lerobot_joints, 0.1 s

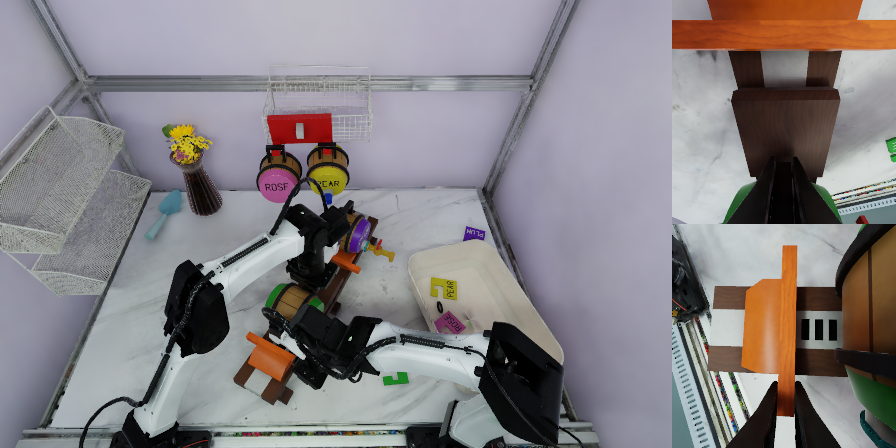R joints 63 84 51 -26 -4 3, 146 16 86, 15 48 -86, 88 -47 -11, 14. L joints -44 131 123 -80 -2 -15, 328 -7 99, 4 0 -100, -49 -87 -2, 16. Camera -126 -55 884, 64 -1 -77, -2 -100 0
{"right_j1.pos": 63.1, "right_j2.pos": 84.0, "right_j3.pos": 50.6, "right_j4.pos": -26.0, "right_j5.pos": -4.2, "right_j6.pos": 3.3, "right_grip.pos": 14, "left_j1.pos": -43.7, "left_j2.pos": 131.4, "left_j3.pos": 123.1, "left_j4.pos": -80.4, "left_j5.pos": -1.7, "left_j6.pos": -14.9, "left_grip.pos": 17}

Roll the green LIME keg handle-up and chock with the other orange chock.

{"right_j1.pos": 63.1, "right_j2.pos": 84.0, "right_j3.pos": 50.6, "right_j4.pos": -26.0, "right_j5.pos": -4.2, "right_j6.pos": 3.3, "right_grip.pos": 0, "left_j1.pos": -43.7, "left_j2.pos": 131.4, "left_j3.pos": 123.1, "left_j4.pos": -80.4, "left_j5.pos": -1.7, "left_j6.pos": -14.9, "left_grip.pos": 12}
